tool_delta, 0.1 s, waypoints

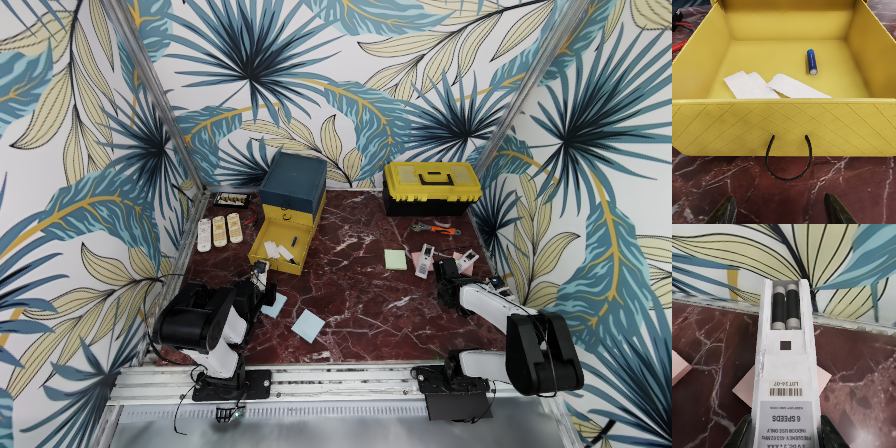R 493 823 336, 80 58 17, 23 -2 -97, 40. L -181 862 411, 17 45 88, 98 1 -20, 52. Camera 901, 4 80 60, 100 -5 0

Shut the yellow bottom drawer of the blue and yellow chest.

R499499500500500499460 L505502508498504499500
